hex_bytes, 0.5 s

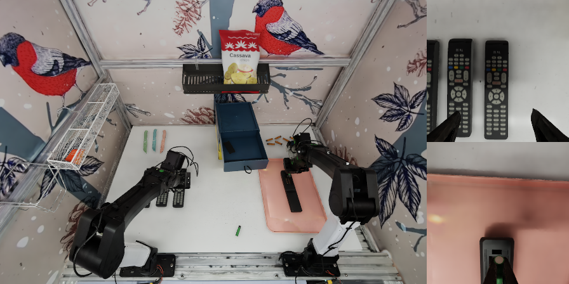R 360 821 505, -3 96 27, 100 2 3, 9. L -166 774 423, -1 89 45, 100 1 0, 79. Camera 880, -1 77 64, 100 1 0

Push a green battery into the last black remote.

76581884F7E47E0809FFF8008008008008008002A7
